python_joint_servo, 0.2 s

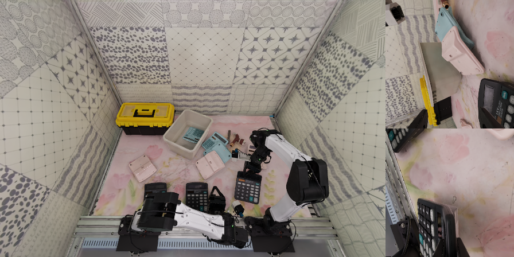R joints 7 96 72 -84 -23 -64, 217 -213 117, -33 36 -87, 84 -30 -45, 12. L joints -98 114 80 -70 -70 -12, 113 -44 137, 93 -4 -36, -35 7 -93, 55. Camera -116 55 883, 64 1 -77, 1 -100 0
right.servo_j([0.119, 1.681, 1.261, -1.464, -0.394, -1.119])
right.gripper.move(0.012)
left.servo_j([-1.706, 1.992, 1.393, -1.214, -1.217, -0.207])
left.gripper.move(0.055)

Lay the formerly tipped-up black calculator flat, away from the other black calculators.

right.servo_j([0.123, 1.696, 1.240, -1.478, -0.312, -1.205])
right.gripper.move(0.000)
left.servo_j([-1.696, 1.998, 1.406, -1.191, -1.198, -0.192])
left.gripper.move(0.056)
